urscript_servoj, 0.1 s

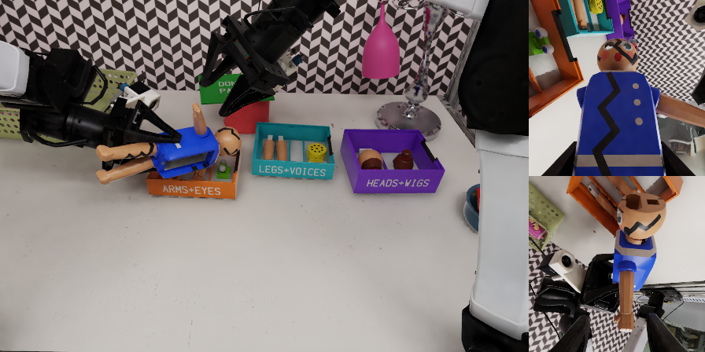R joints 32 111 111 -65 -35 87, 329 17 220, -4 66 -75, -75 -52 -42, 51. L joints -9 101 60 -28 70 -10, 311 94 131, -4 -95 -32, -21 -31 93, 60. Camera -157 -24 480, 76 -5 -65, -4 -100 3
servoj([0.5592, 1.9367, 1.9310, -1.1388, -0.6192, 1.5195]) # right
rq_move(116) # right
servoj([-0.1650, 1.7556, 1.0453, -0.4919, 1.2197, -0.1745]) # left
rq_move(92) # left

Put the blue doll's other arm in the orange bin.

servoj([0.5593, 1.9369, 1.9272, -1.1552, -0.6177, 1.5183]) # right
rq_move(114) # right
servoj([-0.1705, 1.7478, 1.0521, -0.4420, 1.1796, -0.1728]) # left
rq_move(204) # left
